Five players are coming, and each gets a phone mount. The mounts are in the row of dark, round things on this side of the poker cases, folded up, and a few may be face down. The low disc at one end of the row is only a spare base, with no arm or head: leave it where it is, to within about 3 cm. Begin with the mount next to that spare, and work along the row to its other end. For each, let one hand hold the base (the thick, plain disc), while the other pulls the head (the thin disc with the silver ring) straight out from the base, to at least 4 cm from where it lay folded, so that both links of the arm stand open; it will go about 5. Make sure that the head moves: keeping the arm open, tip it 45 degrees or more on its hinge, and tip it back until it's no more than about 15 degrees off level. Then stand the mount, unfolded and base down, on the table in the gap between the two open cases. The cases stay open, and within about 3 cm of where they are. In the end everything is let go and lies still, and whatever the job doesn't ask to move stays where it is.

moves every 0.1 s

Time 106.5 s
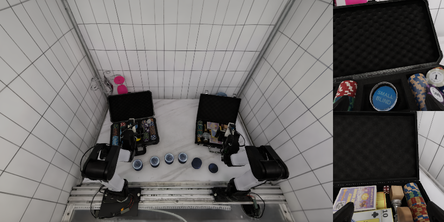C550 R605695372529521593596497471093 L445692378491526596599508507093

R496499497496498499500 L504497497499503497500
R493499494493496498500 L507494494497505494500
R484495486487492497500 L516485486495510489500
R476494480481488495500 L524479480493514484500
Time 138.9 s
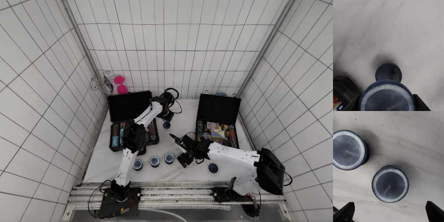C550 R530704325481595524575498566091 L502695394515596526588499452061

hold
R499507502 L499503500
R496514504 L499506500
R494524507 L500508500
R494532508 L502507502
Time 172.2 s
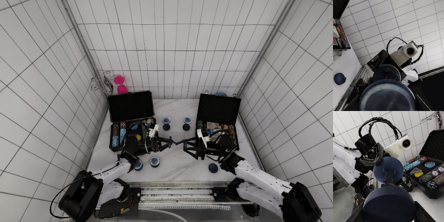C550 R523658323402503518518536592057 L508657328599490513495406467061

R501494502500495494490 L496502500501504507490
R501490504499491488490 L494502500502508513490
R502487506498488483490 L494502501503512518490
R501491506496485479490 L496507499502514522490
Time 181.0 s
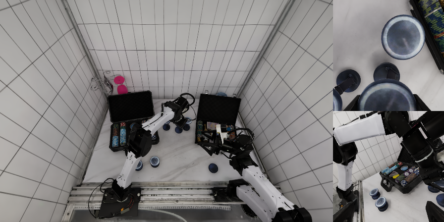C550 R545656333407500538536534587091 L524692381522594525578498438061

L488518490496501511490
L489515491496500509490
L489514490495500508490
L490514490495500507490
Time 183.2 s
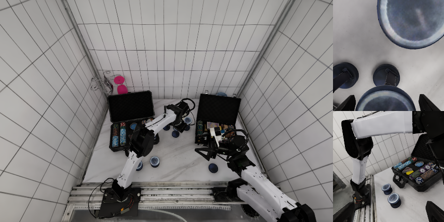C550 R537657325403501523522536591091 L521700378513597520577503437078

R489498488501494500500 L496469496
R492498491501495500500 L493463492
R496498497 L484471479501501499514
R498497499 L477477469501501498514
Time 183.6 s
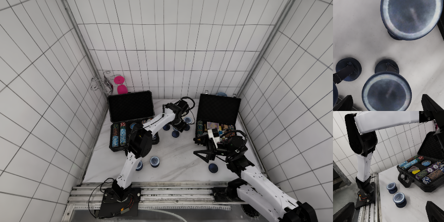C550 R535657322402501518517536592091 L518695374513597520577503437088

R499496499 L477485468501501498508
R499496499 L481489471502502497500
R499496499 L484492473503502496500
R499496499 L481496469503502496500
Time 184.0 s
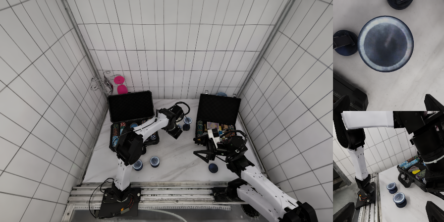C550 R535657322402501518517536592091 L509695363512598518577503436091

R499496499 L481494467503502496500
R500496500 L483492469504502495500
R500497500 L484493470504503495500
R500497500 L482496468503503495500
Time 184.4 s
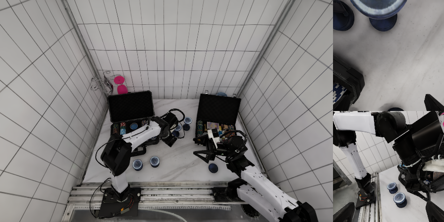C550 R535657322402501518517536592091 L501696351513597519576502435091

R500497501 L481497467502502496500
R500498501 L481497467502502496500
L481497467502502496500
L480499466502502496500
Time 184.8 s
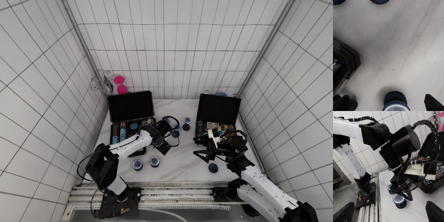C550 R535656322402501518517535592091 L493697340515597521575502434091

L480500466501502497500
L481501466501503497500
L482502468501502497500
L484502471500502497500
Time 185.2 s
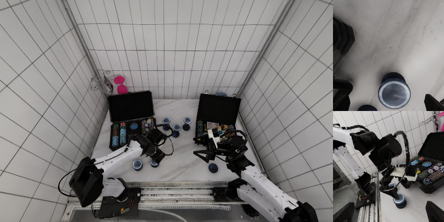C550 R535656322402501518517535592091 L485698329517596522574502433091

L487502476500502497500
L494500485
L495503486
L497505488
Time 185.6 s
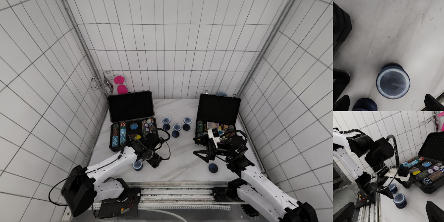C550 R535656322402501518517535592091 L482700325518596523574502432091

L496507487
L497504489
L498503491
L499502492
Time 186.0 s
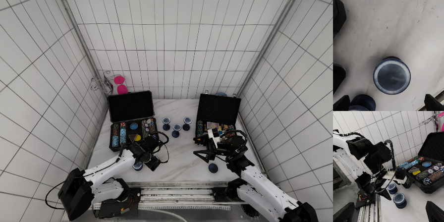C550 R535656322402501518517535592091 L480702322518596522573502432091

L499502492
L501502494
L502503496
L502502497
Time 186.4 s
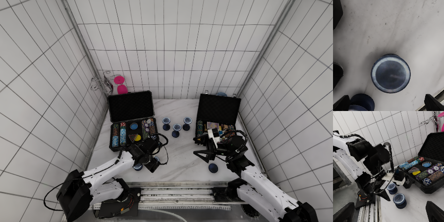C550 R535656322402501518517535592091 L479703321518596522573502431091

L502500498
L502499498
L502498498
L502498498
L502499498
L502499498
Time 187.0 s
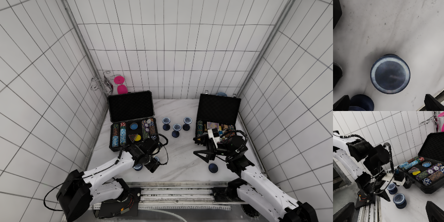C550 R535656322402501518517535592091 L479703321519596522572502431091

L502499498
L501499498
hold
hold
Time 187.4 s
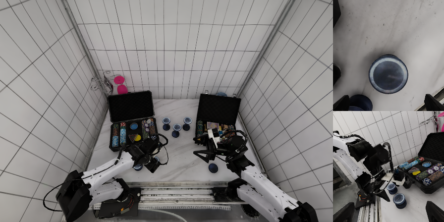C550 R535656322402501518517535592091 L480703320520596522573500431091

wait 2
L503507503
L507513506
L510523509
L512530511
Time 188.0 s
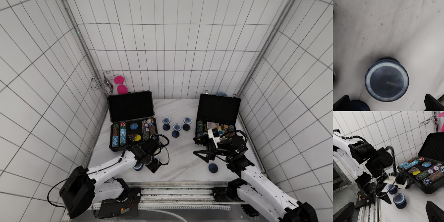C550 R535656322402501518517535592091 L481706321519596520573500431091

L510525511
L510517511503501498500
L508507510504501497500
L506503508503501498500
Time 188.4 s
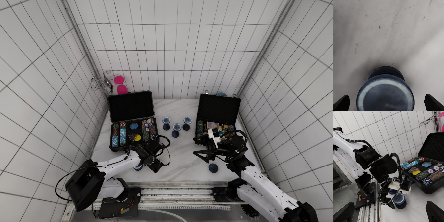C550 R535656322402501518517535592091 L483713322519596520573500431092

L503502505
L502502504
L501502503
L500502502
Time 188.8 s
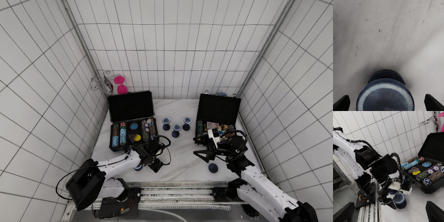C550 R535656322402501518517535592091 L483713323520596521573500431092

L500501502500500500460
L500500502500500500460
L500500501500501500460
L500500500500501500460
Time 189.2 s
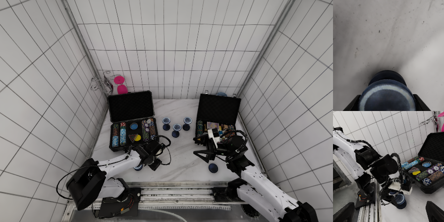C550 R535656322402501518517535592091 L484713323520596521572500431061

L500500500500500500460
L500500500500500500460
L500496500
L500492500
L501477500498499494490
L501462500497498488490
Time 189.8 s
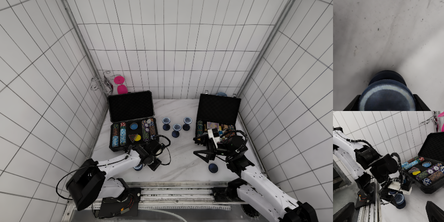C550 R535656322402501518517535592091 L483713323520596520572499431061

L503460502498498487490
L507455501497499483490
L508455497494499481490
L506463496494499483490
